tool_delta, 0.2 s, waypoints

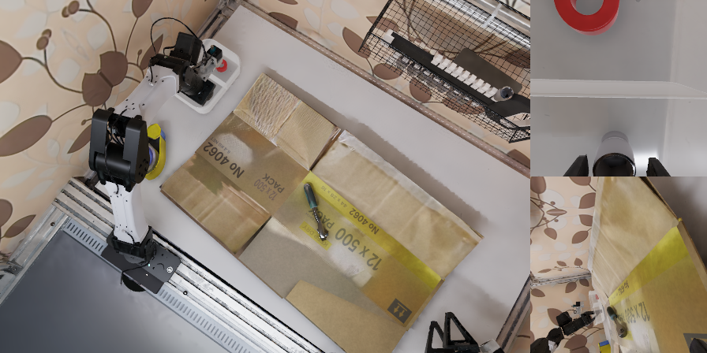R 397 935 -144, -3 35 94, 1 94 -35, 92. L -181 1028 463, 17 96 21, 82 -2 -58, 36. Camera 1065, -1 98 21, 100 1 0

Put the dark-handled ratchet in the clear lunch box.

R500500500500500500500 L515515422501502496499
